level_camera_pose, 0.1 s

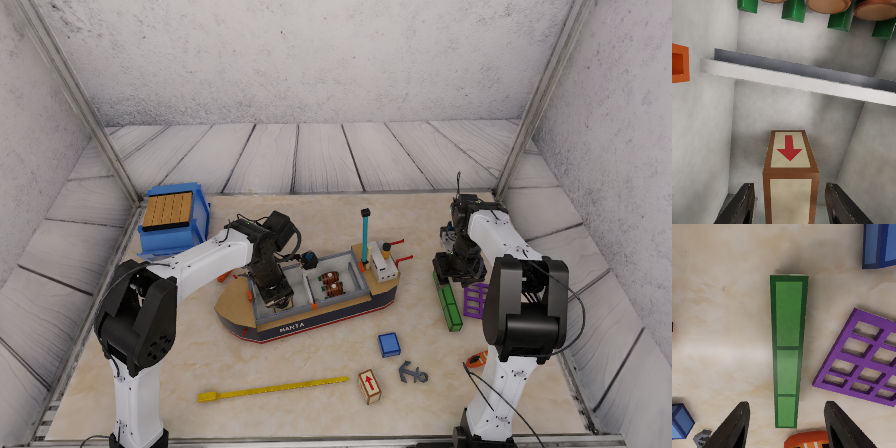R 276 784 499, 0 100 0, 100 0 7, 56. L -141 799 478, 13 99 6, 45 0 -89, 48. Camera 865, 0 75 66, 100 1 0
R569696375500600500600500507056 L465700369513599506545500411048

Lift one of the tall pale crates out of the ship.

R569696375500600500600500507057 L464703369512599506545500411053
